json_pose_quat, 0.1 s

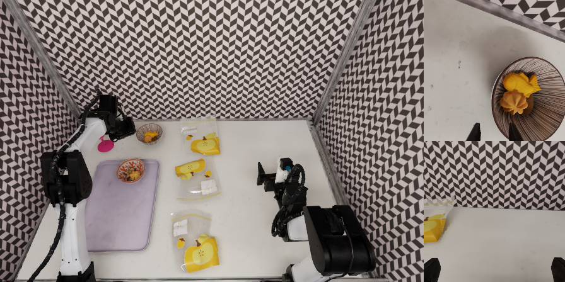R 378 -285 149, 99 9 -7, 9 -100 -1, 95. L 583 281 103, 53 -15 -84, 20 -93 30, 25. Camera -102 -70 868, 64 1 -77, 0 -100 -1
{"right": {"position": [0.378, -0.285, 0.149], "rotation": [0.035, -0.731, -0.032, -0.681], "gripper": 0.095}, "left": {"position": [0.583, 0.281, 0.103], "rotation": [0.118, 0.948, 0.140, 0.260], "gripper": 0.025}}

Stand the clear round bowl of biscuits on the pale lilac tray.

{"left": {"position": [0.589, 0.281, 0.096], "rotation": [0.118, 0.949, 0.139, 0.258], "gripper": 0.024}}
